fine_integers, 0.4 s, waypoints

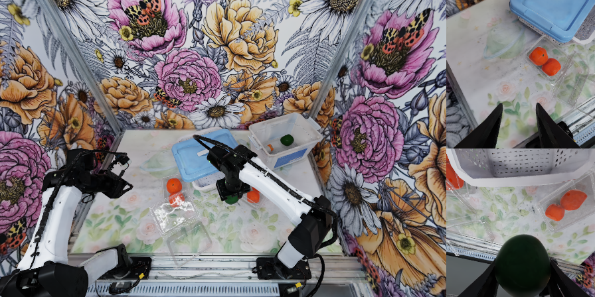R 213 -107 199, 8 -1 -100, 34 -94 3, 61. L 247 305 209, 45 -27 -85, -51 -86 0, 51. Camera -123 -68 867, 64 -1 -76, 0 -100 1
21349,-10728,19887,30707,5444,1255,6081,24696,30521,20882,27894,-7616,7902,5144

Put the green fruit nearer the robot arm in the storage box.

33673,-20545,25861,31724,4634,5100,5602,24693,30526,20857,27901,-7613,7900,5152
